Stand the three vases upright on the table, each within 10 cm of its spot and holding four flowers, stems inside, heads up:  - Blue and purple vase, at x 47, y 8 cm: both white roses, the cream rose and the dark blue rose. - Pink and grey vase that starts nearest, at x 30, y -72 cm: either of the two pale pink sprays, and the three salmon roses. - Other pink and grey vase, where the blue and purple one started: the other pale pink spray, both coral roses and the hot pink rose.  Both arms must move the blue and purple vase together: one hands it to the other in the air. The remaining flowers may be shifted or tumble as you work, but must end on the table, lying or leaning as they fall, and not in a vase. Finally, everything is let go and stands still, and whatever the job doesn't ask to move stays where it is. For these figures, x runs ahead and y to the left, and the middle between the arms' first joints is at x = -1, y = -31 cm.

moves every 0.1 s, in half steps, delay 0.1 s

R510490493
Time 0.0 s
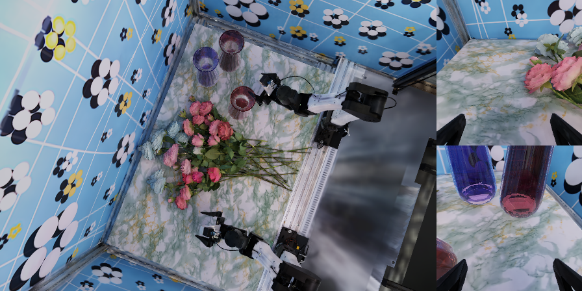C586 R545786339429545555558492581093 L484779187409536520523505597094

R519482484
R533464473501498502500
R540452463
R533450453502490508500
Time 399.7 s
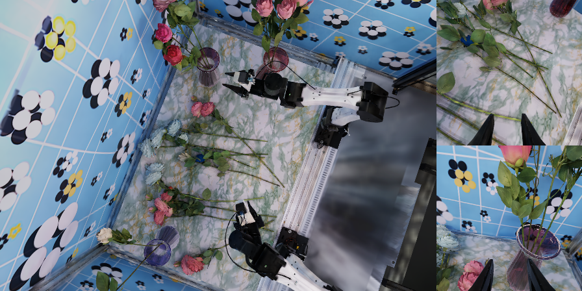C586 R509736328406517528526485595036 L530753212490569571593482531029

R546520449481502474500 L456490524492464502500
R550518451481502474500 L458486527493464503500
R555510449481500474500 L459488531492464502500
R561500437481498474500 L461488539489464501500
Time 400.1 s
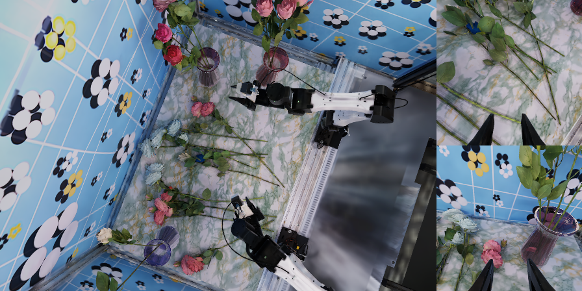C586 R515741316409534523521490597036 L529757216484577561586480547029

R571488435485488478500 L460494542485458496500
R579486444488480479500 L462498541482452495500
R566488466490484485500 L466498530487460495500
R573496467492474484500 L467502529484456494496
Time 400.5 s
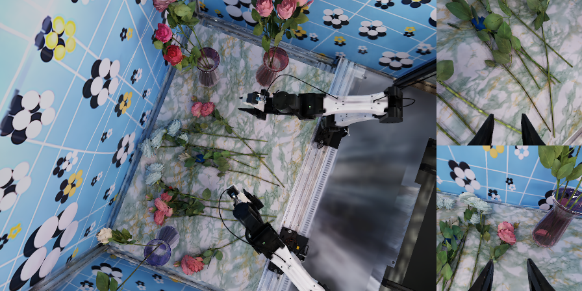C586 R524742306412545514513494599036 L527759223481584551578481560029

R581508465496464482500 L469504533481452494500
R594514461499452480500 L470506543478450491500
R603516456501446479500 L474512546477448489500
R604520449500442478500 L473514540474444488500
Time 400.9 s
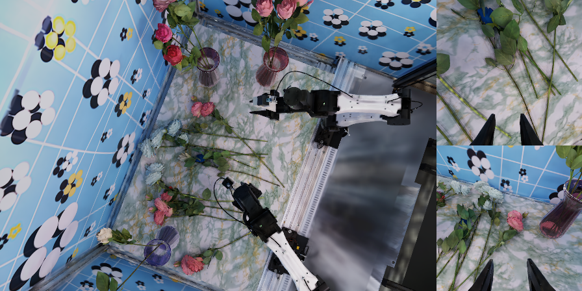C586 R535741302414551501498495600036 L525761230480590539564482574027

R604526445499440476500 L475514536472444489500
R607528441499440476500 L477516536472444487500
R607526441499440476500 L481518529472446487500
R583516451498454483500 L485514514477458493500
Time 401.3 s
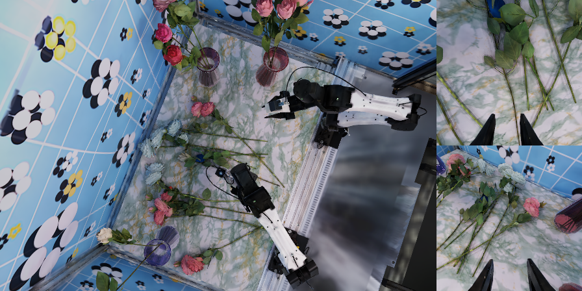C586 R548744297422560481473494596036 L522764239482596523544487589027

R572508456496460487500 L487522506478464495500
R568500461496464491500 L488528508478466495500
R552490470496472495500 L483538511483472497500
R537482475497480499500 L481546507487480500500
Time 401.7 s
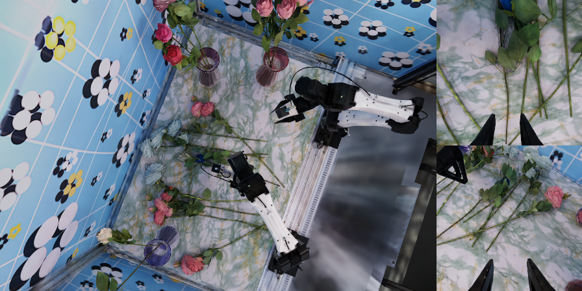C586 R557749293432566468456498590036 L521767243486598511529493596027

R523478480496488502500 L485542496490486503500
R517478485496492502500 L483534497492490506500
R516478488495494503500 L484530499494494505500
R514478489495496503500 L480530501495494507500
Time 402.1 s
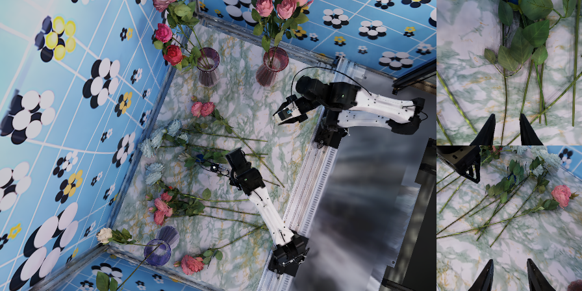C586 R559749292435567466452498588036 L521771243488599507523496597027

R513480489497496504500 L480532501495496507500
R508488494 L480536501495496507500
R505496497 L480536501495496507500
L480536501495496507500
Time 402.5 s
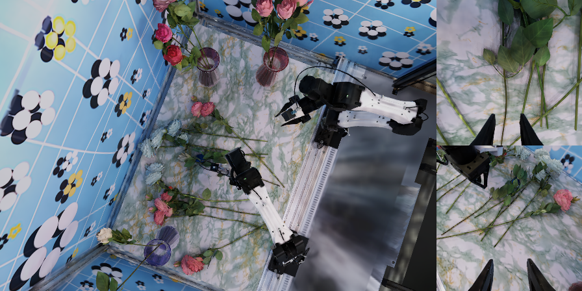C586 R560746290434566463449498586036 L521774243488599507523496597027

L480528501495496507500
L480522501495496507500
L482518500495496507500
L482518500495496507500
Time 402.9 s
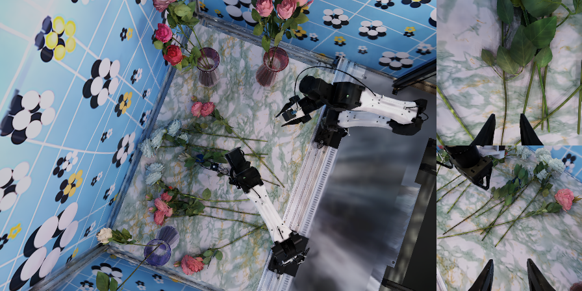C586 R561746290435566463449499586036 L521776243488599507523496597027

L482516500495496509500
L482516500495496507500
L486514498496498506500
L490510498
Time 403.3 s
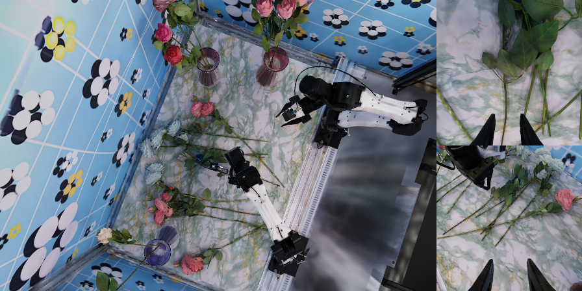C586 R561746290435566463449499586036 L519777243486599505522498597027

L493502499
L496498500
hold
hold
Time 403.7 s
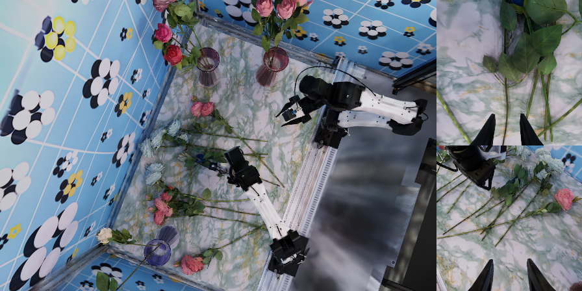C586 R561746290435566463449499586036 L518778243485599505522499598027

hold
L496512497500500500493
L494524496500498500493
L489542496
L485554501
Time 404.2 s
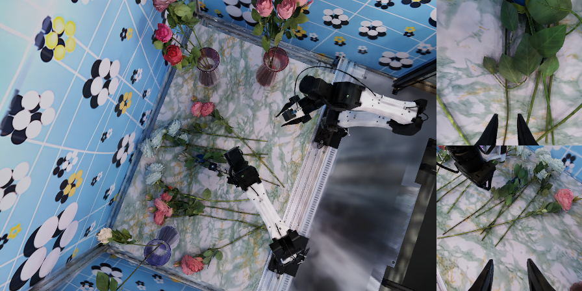C586 R561746290435566463449499586036 L518780243484599505522499598020

L484558503
L485558505
L486548509
L487542511
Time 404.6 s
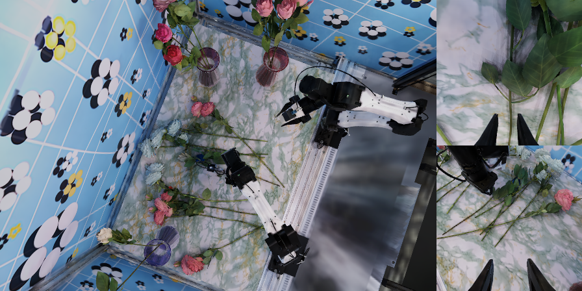C586 R560746290435566463449498586036 L516789242485599503520500598020

L491528509
L493526508
L494522505
L495520504
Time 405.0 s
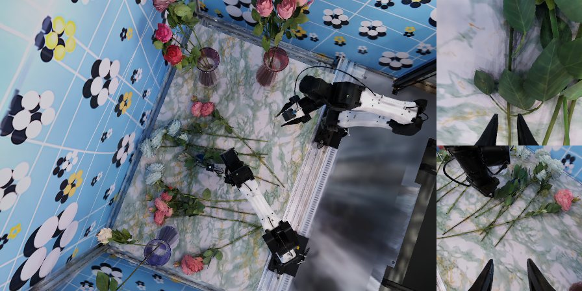C586 R560746290434566463449498586036 L515794243484599504519499598020

L496522502
L496522502
L496522502
L497518499
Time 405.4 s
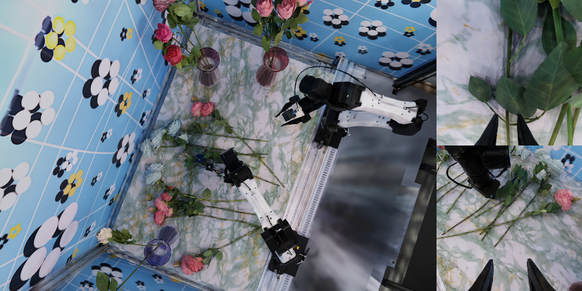C586 R560746290434566463449498586036 L514797243484599505519499598020

L498516501
L498516501
L498514501
L499512498
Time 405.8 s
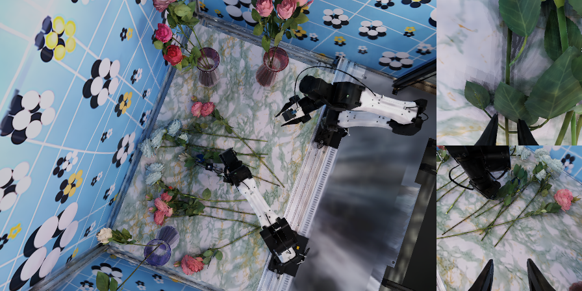C586 R560746290434566463449498586036 L514798243484599505519498598020

L501508497
L501506497
L502506499
L502506499
L502504499
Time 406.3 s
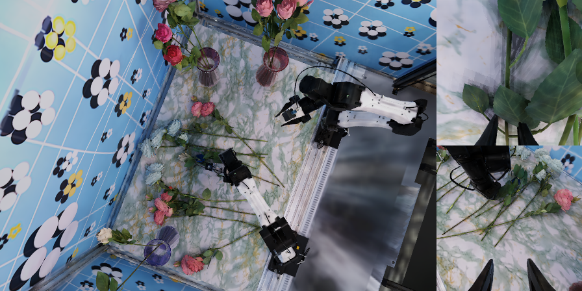C586 R560746290434566463449498586036 L514799243484599505520498598020

L502504499
hold
hold
L502502499499500498480
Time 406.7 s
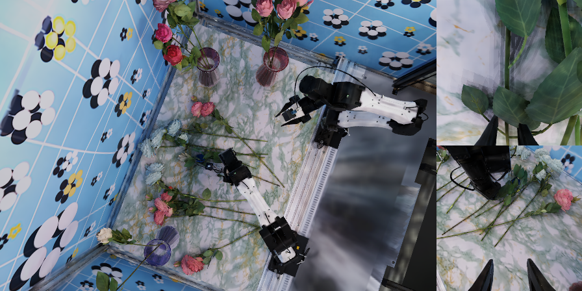C586 R560746290434566463449498586036 L514799243484599505521499598020

L502502499499500498480
L502502499499500498494
hold
hold
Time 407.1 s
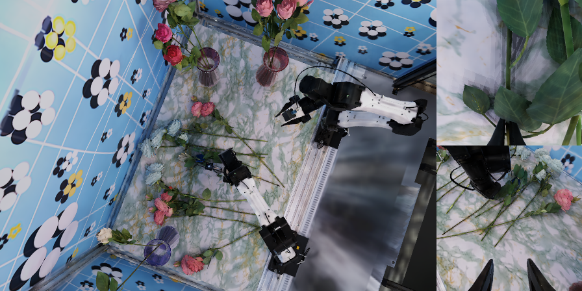C586 R560746290434566463449498586036 L514799243484599504521499598004

hold
L501492502501500502497
L500484500503500505497
L497468495503500512497
L495452489505500515497
L492430479504500522497
L485406478508500530497
L481376485510500535497
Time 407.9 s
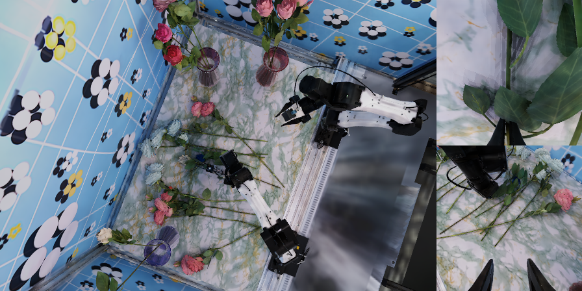C586 R560746290434566463449498586036 L514798240481598503521501598004

L481360489512500539497
L488354488512500539497
L495358485509500538497
L496354482508500539497
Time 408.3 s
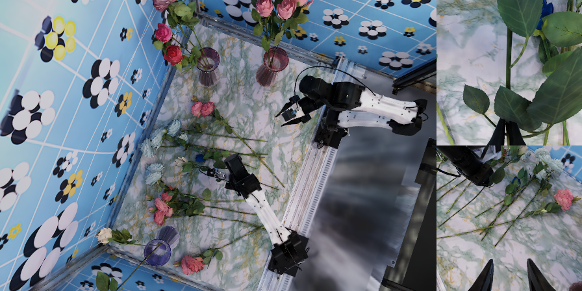C586 R560746290435566463449498586036 L512782238467594508521498598004

L494350478508500543497
L491340478510498548497
L489330477512498552497
L487340477513498549497
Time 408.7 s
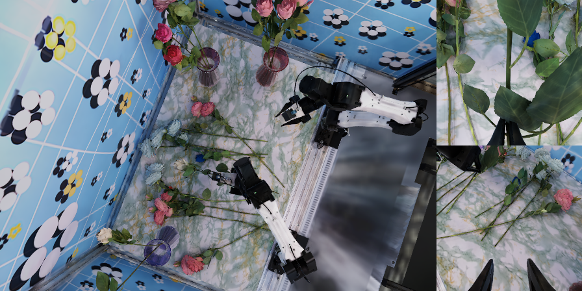C586 R560746290435566463449498586036 L513768236455589510522500598004

L488356479511498546497
L491396482509498533497
L494426487507498523497
L496444491506498517497
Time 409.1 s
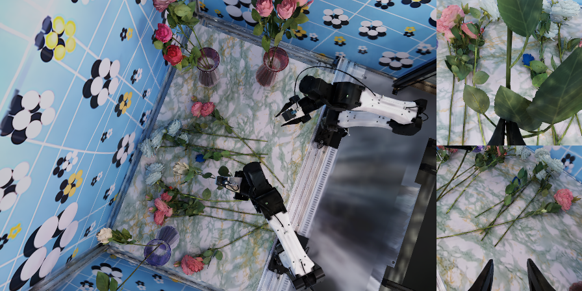C586 R560746290435566463449498586036 L512752234440579513522501597004

L497448495507498514497
L498450496509498514497
L498450496509498514497
L499454498510500511497
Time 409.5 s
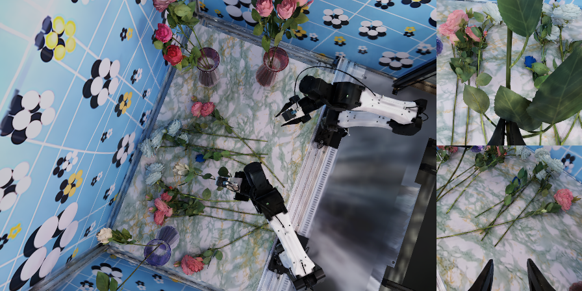C586 R560746290435566463449498586036 L512750233438577512522502598004

L497462499508500507497
L497480499504500505497
hold
L500510500
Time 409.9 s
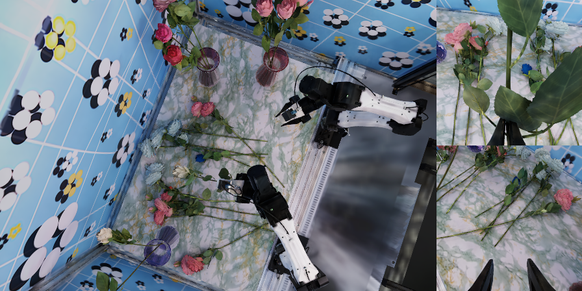C586 R560746290435566463449498586036 L511743233434574515521499598004

L501510502
L501510502
L501510502
L501510502
L501510502
L501510502
L501508502
L501504502
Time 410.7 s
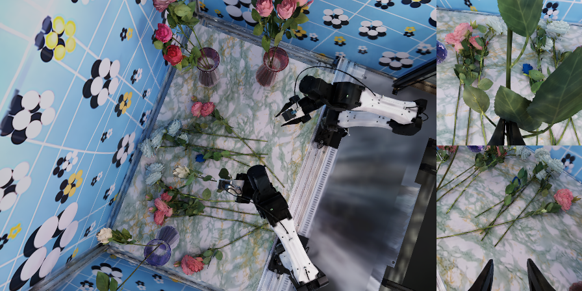C586 R560746290435566463449498586036 L512744232434574515522500598004

L501504502
L501504502
L488482490501498506497
L474460479504498513497
L454424460508496525497
L436390442510492535497
L426362429512490543497
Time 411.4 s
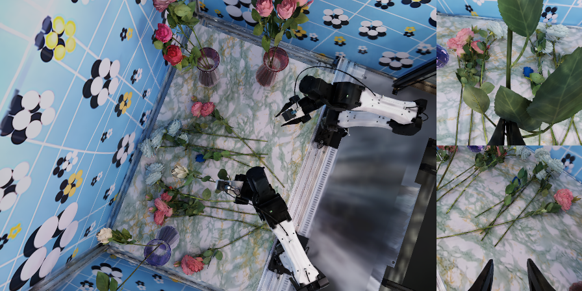C586 R560746290435566463449498586036 L509741230431571516522500598004

L423354428514492547497
L423352433512492548497
L424352435513494549497
L425350437513494549497
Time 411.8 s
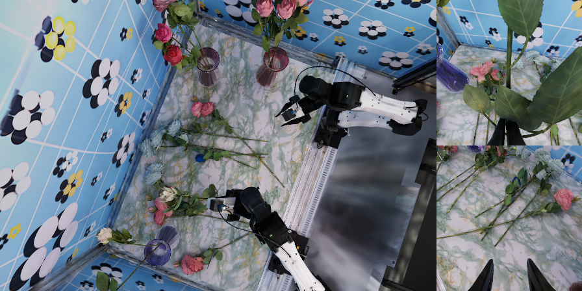C586 R560746290435566463449498586036 L499725221419557516518498598004

L426344438514496551497
L428338439516496550497
L430332443516498552497
L457364466516502541497
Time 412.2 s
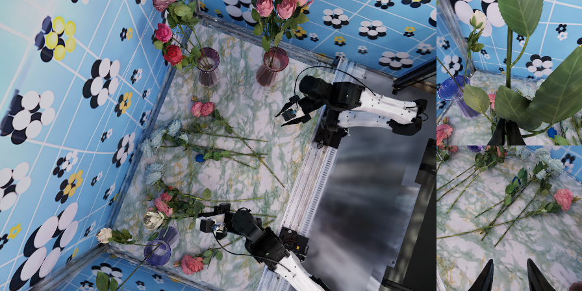C586 R560746290435566463449498586036 L485706208408537511512499599004

L459364466516504541497
L457360461516506543497
L443340447517504549497
L438332441519502553497
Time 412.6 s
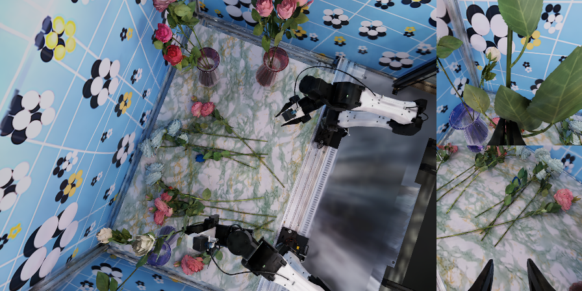C586 R560746290435566463449498586036 L477691201403520510509497600004

L433352448514504547497
L429378450510508539497
L429414450507510528497
L435438454505512520497
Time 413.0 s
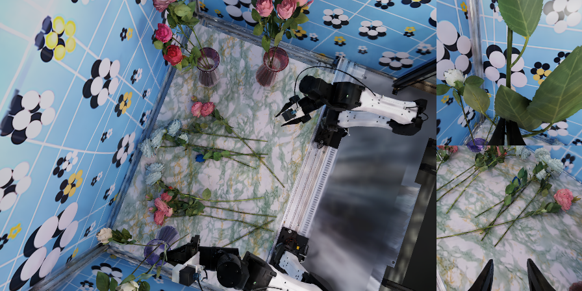C586 R560746290435566463449498586036 L465673188400501505505493600004

L444452463503514516497
L447460464504514513497
L446466462503514512497
L451466464503514512497
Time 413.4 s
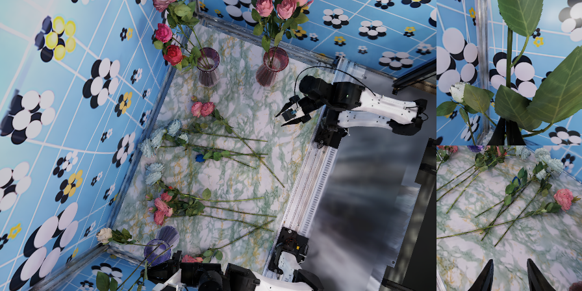C586 R560746290435566463449498586036 L454672179400498505505492600004

L459472471503514512497
L470478479503514512497
L478476486504512513497
L481472489504510513497
